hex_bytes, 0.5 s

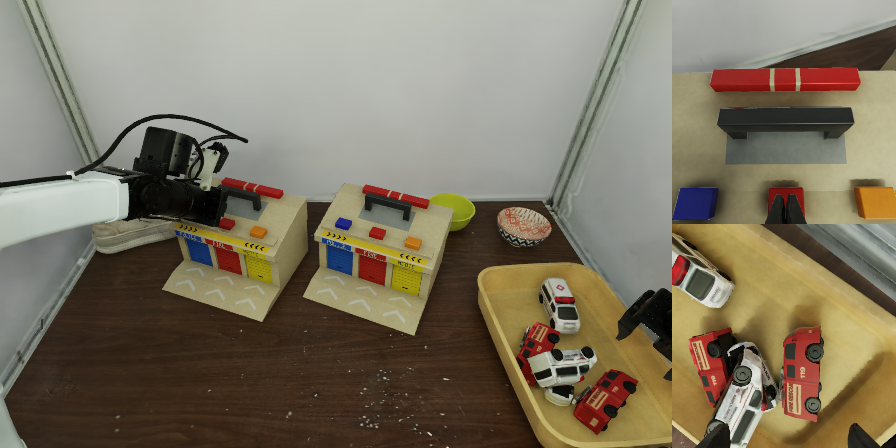R 441 522 363, 2 96 28, 62 21 -76, 65. L -216 488 659, 28 64 71, 93 0 -37, 0. Camera 669, 0 63 78, 100 0 0

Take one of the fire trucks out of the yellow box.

7FD7FC7F480380E7FA42A800800800800800800FFF
